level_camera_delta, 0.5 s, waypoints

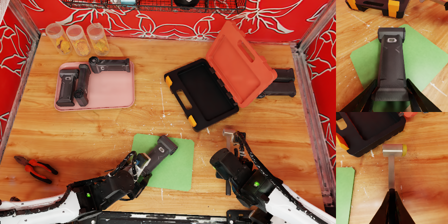R 214 799 192, 6 82 57, 99 1 -13, 12. L -73 829 159, 52 67 54, 72 0 -69, 62. Camera 852, 1 91 41, 100 -2 0

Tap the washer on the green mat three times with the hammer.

R509495506505503494488 L499502499499501502460
